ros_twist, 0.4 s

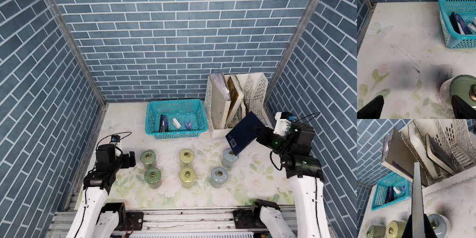R 280 -298 297, 86 23 -46, -6 -84 -54, 9. L 259 305 149, 75 0 -66, 0 -100 1, 89. Camera -125 29 883, 63 1 -78, -1 -100 -2

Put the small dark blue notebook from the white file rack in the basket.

right_twist: {linear: {x: -0.015, y: 0.125, z: -0.006}, angular: {x: 0.38, y: 0.20, z: -0.08}}
right_gripper: {position: 0.000}
left_twist: {linear: {x: 0.000, y: 0.000, z: 0.000}, angular: {x: 0.00, y: 0.00, z: 0.00}}
left_gripper: {position: 0.090}
